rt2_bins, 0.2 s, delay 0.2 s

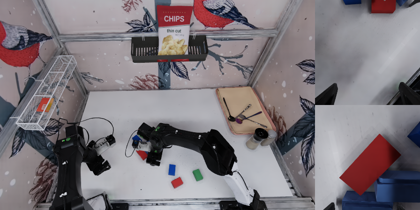R 251 87 21, 2 14 -99, 98 -20 -1, 90. L 189 317 129, 21 -27 -94, -78 -63 1, 90. Camera -121 61 885, 64 0 -77, -2 -100 -2

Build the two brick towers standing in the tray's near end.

0 129 129 129 130 127 126 35 128 128 128 128 128 128 0
